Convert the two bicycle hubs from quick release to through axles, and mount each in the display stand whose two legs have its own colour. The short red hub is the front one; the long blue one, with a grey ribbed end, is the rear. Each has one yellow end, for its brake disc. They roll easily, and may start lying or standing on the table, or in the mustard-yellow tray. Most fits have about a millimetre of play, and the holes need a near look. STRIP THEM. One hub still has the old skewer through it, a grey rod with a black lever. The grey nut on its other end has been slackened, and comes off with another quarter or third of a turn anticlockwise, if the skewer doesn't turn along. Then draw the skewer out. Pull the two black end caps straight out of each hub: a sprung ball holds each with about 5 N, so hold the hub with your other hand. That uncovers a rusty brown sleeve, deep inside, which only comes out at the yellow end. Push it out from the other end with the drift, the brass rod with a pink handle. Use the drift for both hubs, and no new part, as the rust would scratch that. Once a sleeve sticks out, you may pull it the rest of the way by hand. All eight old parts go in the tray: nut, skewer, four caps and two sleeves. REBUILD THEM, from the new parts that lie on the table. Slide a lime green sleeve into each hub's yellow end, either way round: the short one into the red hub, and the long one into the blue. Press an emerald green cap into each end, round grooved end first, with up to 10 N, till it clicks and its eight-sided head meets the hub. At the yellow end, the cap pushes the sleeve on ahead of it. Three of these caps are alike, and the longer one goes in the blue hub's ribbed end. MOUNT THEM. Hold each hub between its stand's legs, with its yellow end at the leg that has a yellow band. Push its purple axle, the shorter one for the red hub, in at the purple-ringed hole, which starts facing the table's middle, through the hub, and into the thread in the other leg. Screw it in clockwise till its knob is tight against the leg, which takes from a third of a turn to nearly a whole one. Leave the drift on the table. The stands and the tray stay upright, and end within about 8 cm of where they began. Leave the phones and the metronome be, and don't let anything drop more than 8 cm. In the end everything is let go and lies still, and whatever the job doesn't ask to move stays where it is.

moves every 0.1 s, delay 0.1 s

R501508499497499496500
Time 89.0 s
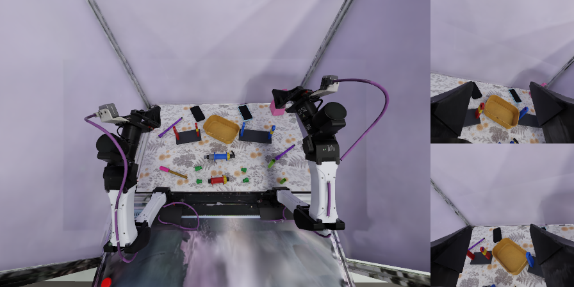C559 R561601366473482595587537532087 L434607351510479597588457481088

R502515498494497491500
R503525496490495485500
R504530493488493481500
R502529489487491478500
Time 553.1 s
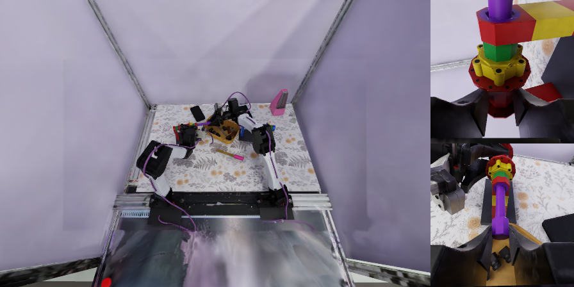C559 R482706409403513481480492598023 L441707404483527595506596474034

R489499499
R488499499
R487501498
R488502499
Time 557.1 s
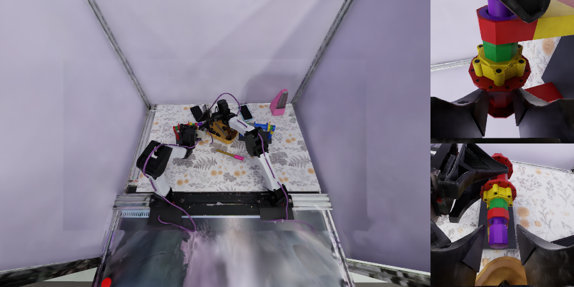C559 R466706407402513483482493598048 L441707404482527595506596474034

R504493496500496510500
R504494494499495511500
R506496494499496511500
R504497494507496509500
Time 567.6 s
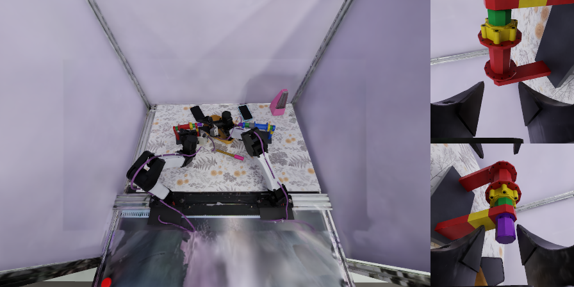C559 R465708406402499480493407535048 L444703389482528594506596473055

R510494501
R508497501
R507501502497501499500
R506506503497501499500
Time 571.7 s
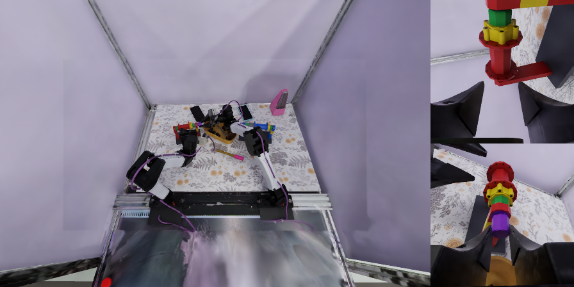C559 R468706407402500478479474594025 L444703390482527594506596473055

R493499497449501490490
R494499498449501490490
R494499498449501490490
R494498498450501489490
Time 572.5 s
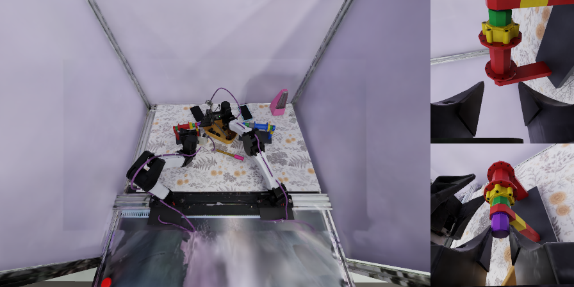C559 R467706407402499478483564575025 L444703390482527594506596473055

R495499499448502489490
R495498499448502489490
R495498500448501489490
R495499500462501492490
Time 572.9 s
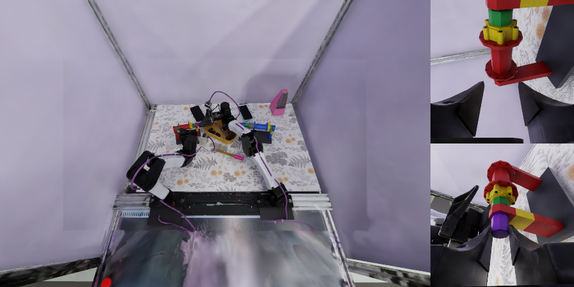C559 R467706406402499479491592537025 L444703390482527594506596473055

R495498500475502495490
R495499500487502497490
R495499500493502498490
R495499500497502499490
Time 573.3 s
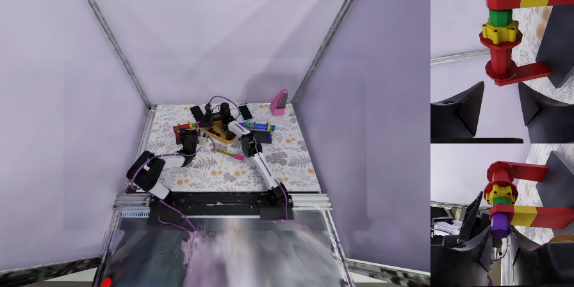C559 R467706406402499479497599513025 L444703390482527594506596473055

R495499500
R496500500
R496500500
R496500500
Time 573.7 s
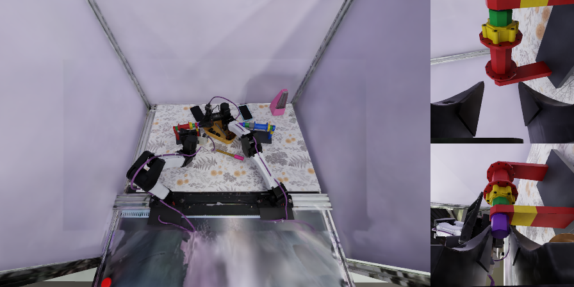C559 R467706406402500479497599511025 L444703390482527594506596473055

R496499500
R496499500
R496499500500501500524
R496499500500501500524
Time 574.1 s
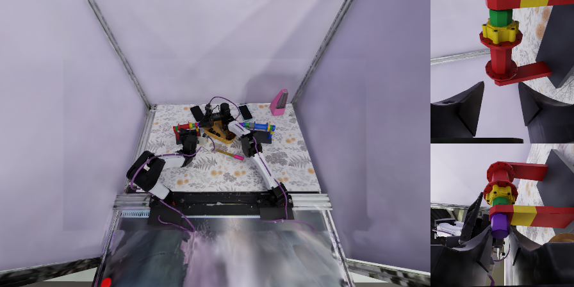C559 R467706406402499479497599511025 L444703390482527594506596473055

R496499500500501500523
R502500499
R503499499
R503499499
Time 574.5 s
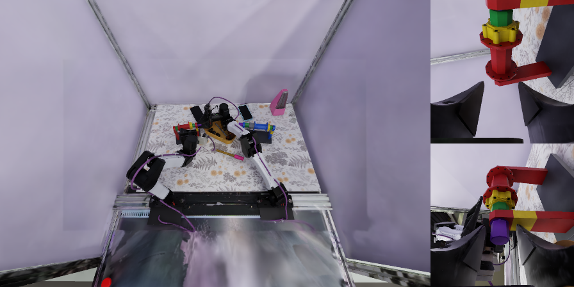C559 R465706407402500482498599510047 L444703390482527594506596473055

R503499499
R505499500
R506499500
R506499501515499503500
R506499501528500505500
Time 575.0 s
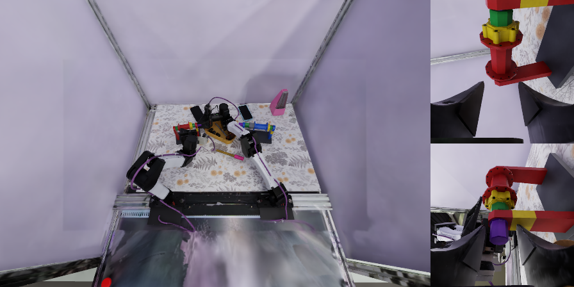C559 R465707407402500482498599510048 L444703390482527594506596473055

R506499501540500508500
R506495501546500509500
R505489502551499510500
R505488502554499511500
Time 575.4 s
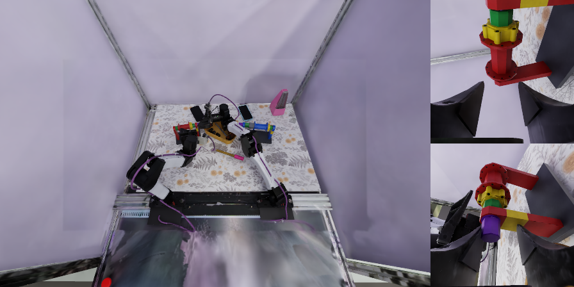C559 R465710406402501482494592538049 L444703390482527594506596473055

R504487502555499511500
R504486502555499512500
R503485502556499512500
R502484503557500513500
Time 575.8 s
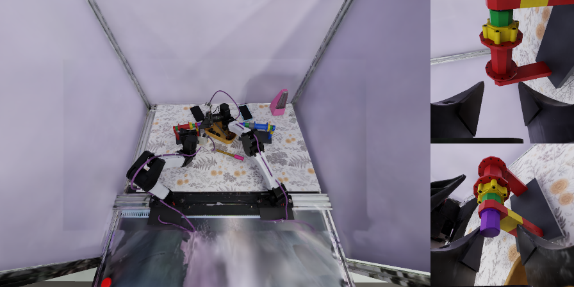C559 R466711406402502481487567573049 L444703390482527594506596473055

R501482503557500513500
R501479503558499513500
R501477504558499513500
R501477505558500513500
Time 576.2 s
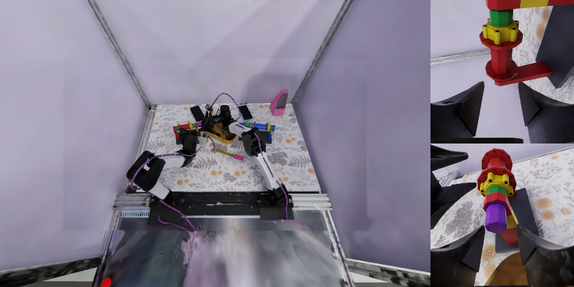C559 R466712405402502481482526595049 L444703390482527594506596473055

R502478505558500513500
R502480505557500513500
R501480504557500513500
R501480504557500513500
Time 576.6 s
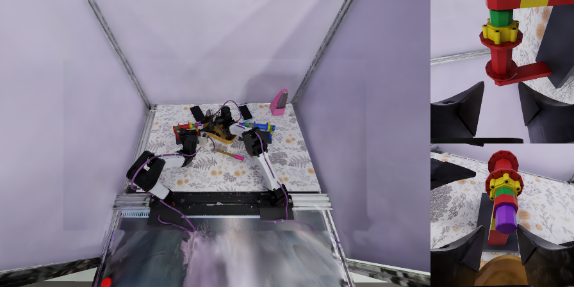C559 R466711405402502480480478596049 L444703390482527594506596473055

R501479504556500513500
R501477504556500513500
R502480503556500512500
R502483502555500512500
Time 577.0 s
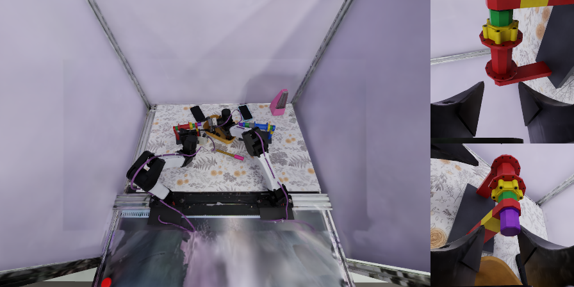C559 R466710406402501481485435574049 L444703390482527595506596473055

R502484501541500509500
R502484500527500506500
R502485499516500504500
R502486499509499503500
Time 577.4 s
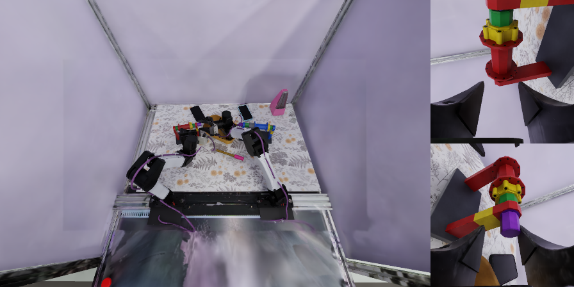C559 R466710407402501482490412547049 L444703390482527595506596473055

R502486498506499502500
R502486498504499502500
R502487499504499502500
R502489499503499502500
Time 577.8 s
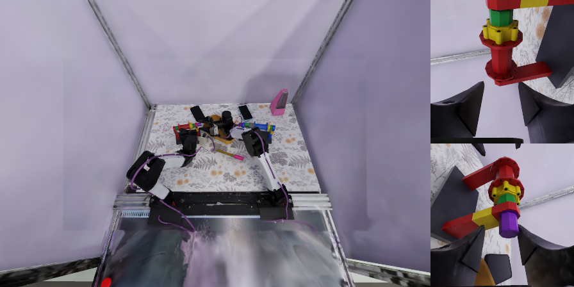C559 R466708406402501482491410542049 L444703390482527595506596473055

R501493500
R501498500
R501502500
R501502500
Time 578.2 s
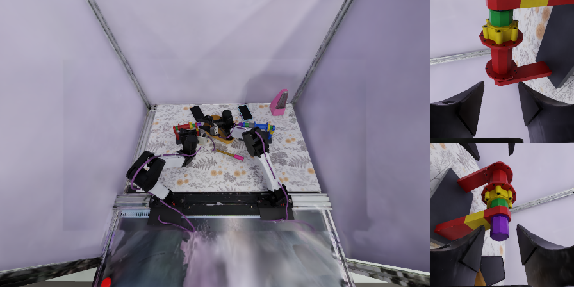C559 R466706406402500481493408539049 L444703390482527595506596473055

R501502500
R500502500
R500502500
R500502500
R500502501
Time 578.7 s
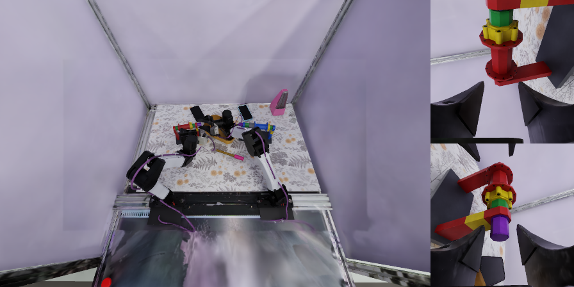C559 R466705406402500481493408539049 L444703390482527595506596473055

R500502501
R500502501
hold
hold
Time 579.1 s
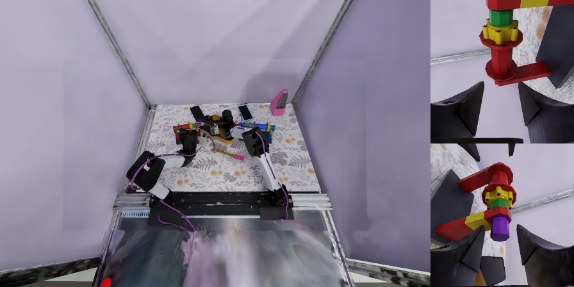C559 R466706406402500481492409540049 L444703390482527595506596473055

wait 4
R500502500499500499460
R500501500499500499460
R500502500499501499464
R500501500500500500477
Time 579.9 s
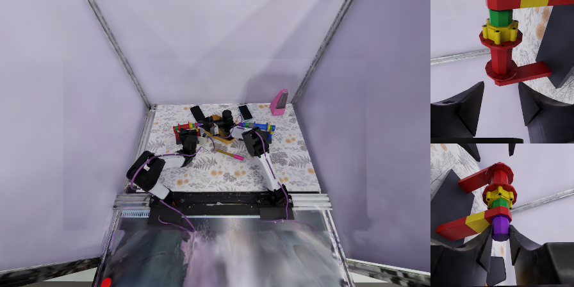C559 R466706406402500481492409540025 L444703390482527595506596473055

R500501500500500500476
R500501501500500500477
R498501499
R496500499
R496500499487500497490
R497501500473500495490
R497500500461500492490
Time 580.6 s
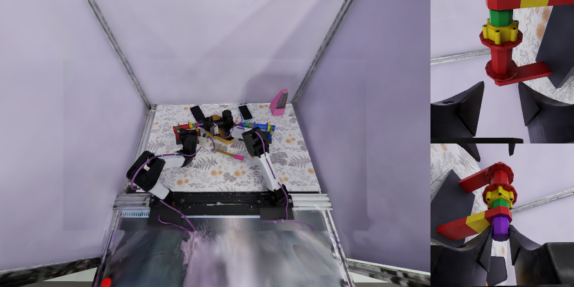C559 R466706406402500481492410543025 L444703390482527595506596473055

R498500499454499491490
R498501499451500490490
R498501499450500490490
R498501500450500491490
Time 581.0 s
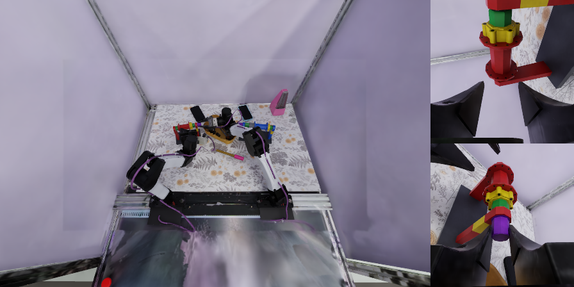C559 R466706406402500481485435575025 L444703390482527595506596473055

R498501500450500491490
R498501501451499492490
R498501501451499492490
R498501501451500492490
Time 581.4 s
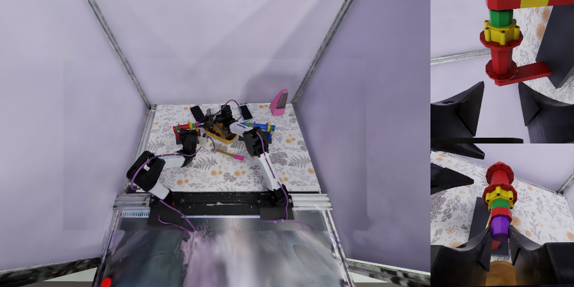C559 R466706406402501480481477595025 L444703390482527595506596473055

R500500500500500500490
R500500500500500500490
R500501500506500501490
hold
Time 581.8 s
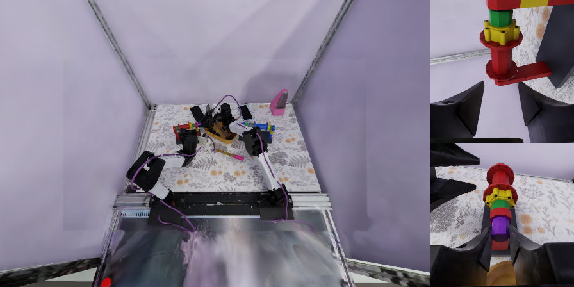C559 R466706406402500480480495598024 L444703390482527595506596473055

hold
R500501501501500500521 L500495495
R500501501501500500521 L500490490
R507493502501500500520 L499483483
R515484504 L498480477
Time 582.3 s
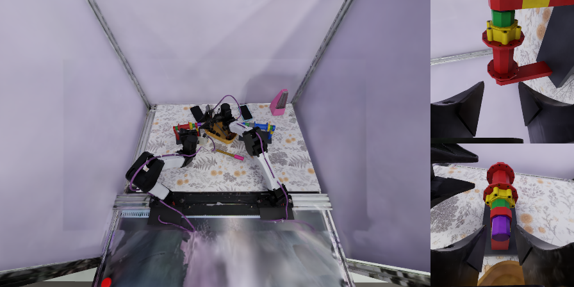C559 R466706406402501480480496598043 L445701389483527595506596474055

R517474500 L495484476
R520464496 L494491476496498502500
R518458491503500502500 L493503482495498502500
R513458488504500502500 L493510488494498503500
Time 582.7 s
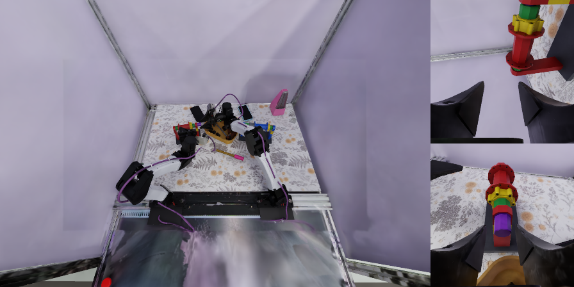C559 R469703406402501480480497598044 L445691383485523596508597478055

R509465486503499502500 L494513493495498502500
R507474488 L494514495496498502500
R506482490 L495512495497498501500
R505486491 L495511496497498501500
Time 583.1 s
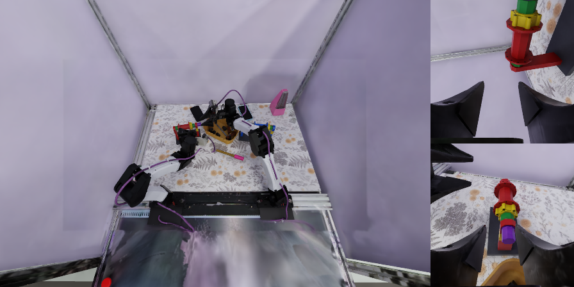C559 R471693403402501481481494598044 L445692382484525596507597476055

R505486491 L496511496497499501500
R504484491 L497510496497499501500
R504483491 L497509497
R504483491 L498506498
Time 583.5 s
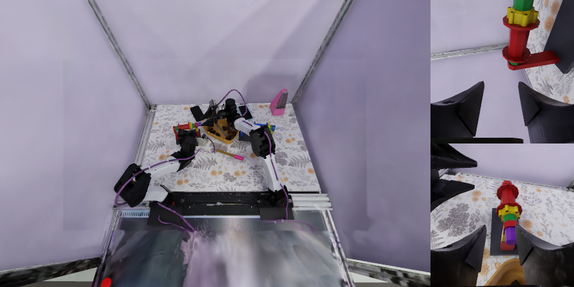C559 R472691401402501481481494598044 L444693381483526595507596475055

R504486492 L499503499
R503490494
R502493495
R502495495
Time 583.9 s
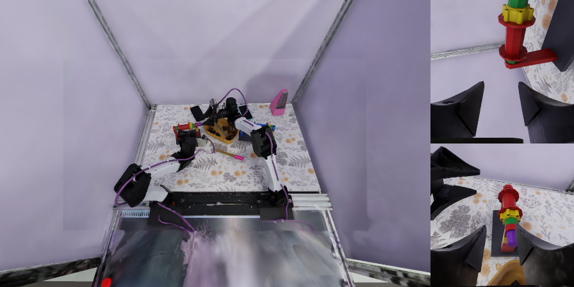C559 R472688400402500481481493598044 L444694381482527595506596473055

R502495495
R502495496
R502494496
R501494497
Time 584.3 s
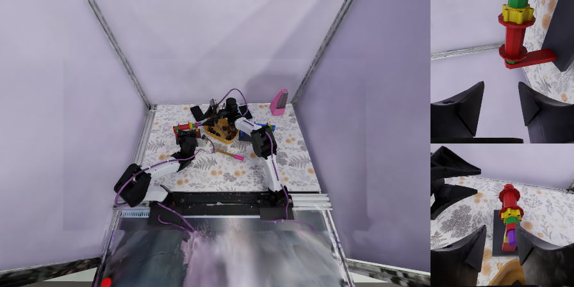C559 R473688400402500480480494598044 L444694381482527595506596473055

R501496498
hold
hold
hold
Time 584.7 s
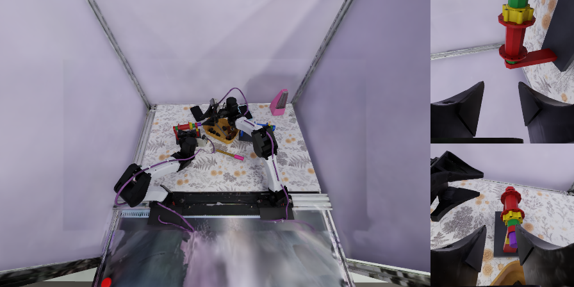C559 R473686399402500480480494598044 L444694381482527595506596473055

hold
hold
hold
hold
hold
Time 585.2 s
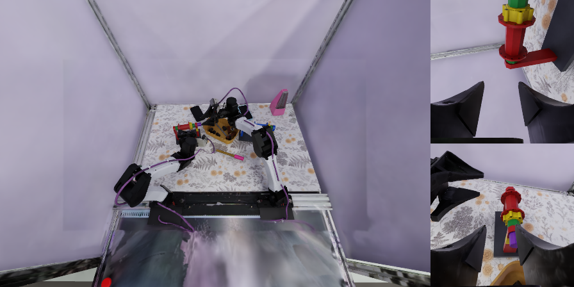C559 R473686399402500480480494598044 L444694381482527595506596473055

hold
R500502501
R500502501
R500502501
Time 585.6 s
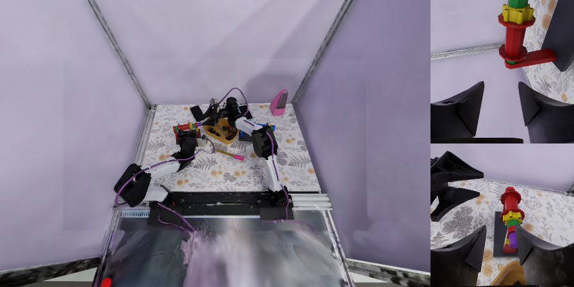C559 R473686399402500480480493598044 L444694381482527595506596473055

hold
hold
hold
hold
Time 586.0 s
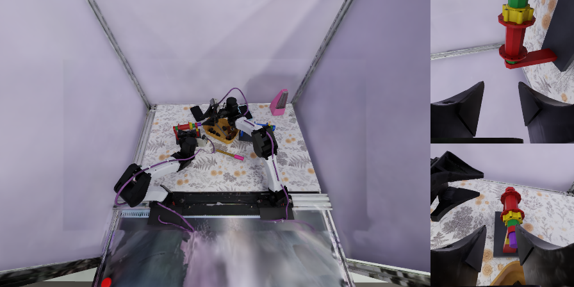C559 R473686399402500480480493598044 L444694381482527595506596473055

hold
hold
hold
hold
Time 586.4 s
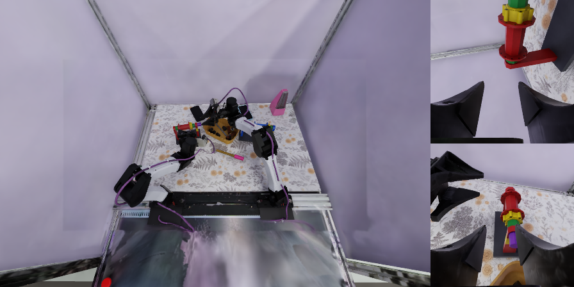C559 R473686399402500480480493598044 L444694381482527595506596473055

done
